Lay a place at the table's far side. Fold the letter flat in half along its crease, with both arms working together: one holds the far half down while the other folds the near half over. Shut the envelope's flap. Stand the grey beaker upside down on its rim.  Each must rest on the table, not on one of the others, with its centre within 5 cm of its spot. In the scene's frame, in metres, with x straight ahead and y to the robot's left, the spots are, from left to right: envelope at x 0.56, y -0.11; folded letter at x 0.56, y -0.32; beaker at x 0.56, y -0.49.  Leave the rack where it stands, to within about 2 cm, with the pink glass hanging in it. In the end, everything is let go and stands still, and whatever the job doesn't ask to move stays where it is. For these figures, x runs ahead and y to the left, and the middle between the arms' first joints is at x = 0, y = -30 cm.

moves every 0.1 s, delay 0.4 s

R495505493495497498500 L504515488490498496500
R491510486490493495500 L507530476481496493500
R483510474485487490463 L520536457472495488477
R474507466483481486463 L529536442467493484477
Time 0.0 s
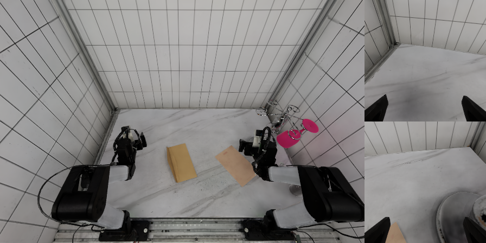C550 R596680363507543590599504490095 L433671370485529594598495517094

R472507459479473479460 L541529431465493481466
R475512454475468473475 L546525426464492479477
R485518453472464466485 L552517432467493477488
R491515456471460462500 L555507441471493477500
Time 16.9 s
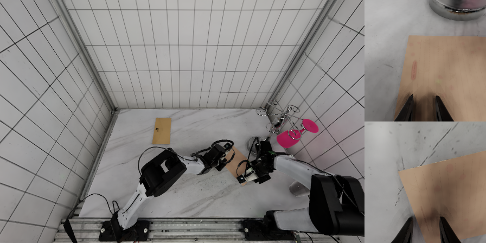C550 R591700320497599510463490592034 L561700347562564545559500419026

R493503505500502502500 L497506497
R492501507502501503500 L497506497
R492499509504501504500 L497506497
R491497511507500506500 L498506497
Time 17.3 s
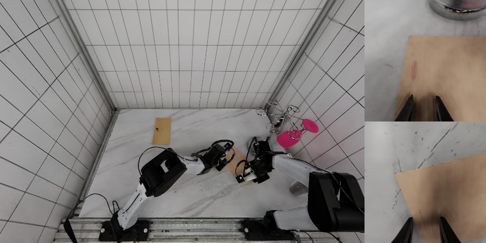C550 R590701320498600508462492592034 L561700347562564545559500419026

R490495513510500507500 L498505497
R489491513514499509500 L498505497
R489489512517499511500 L498505496
R488487510519498513500 L498505496
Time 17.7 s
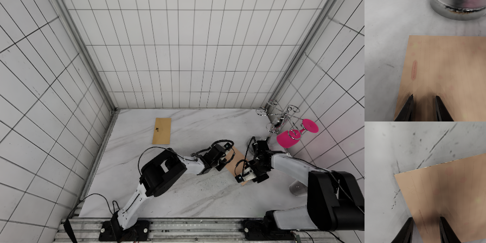C550 R590701321499600508463493592034 L560700347562564546559500419026

R488486509520498514500 L499505496
R488486508519497514500 L499505496
R488485507518497513500 L499506496
R488484508517497512500 L499505495
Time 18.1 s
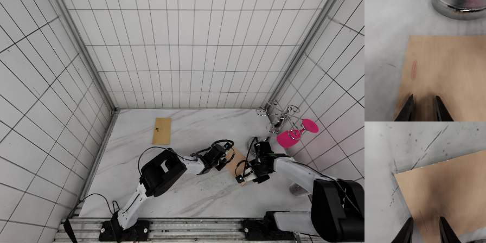C550 R590698321497599517463483591034 L560700348561564547560501420026

R488483509517497512500 L499506495
R487483512517497511500 L499505496
R487483514518497511500 L499505495
R488485514516498509500 L499505495
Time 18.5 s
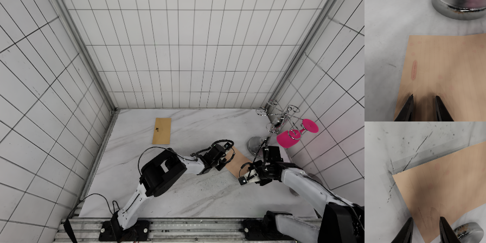C550 R589694322490594533466466587034 L560700348561564547560501420026

R490489511514499508500 L499505495
R493495506509500506500 L499506495
R495500501505501505500 L499505495
R496502500502501504500 L499505495
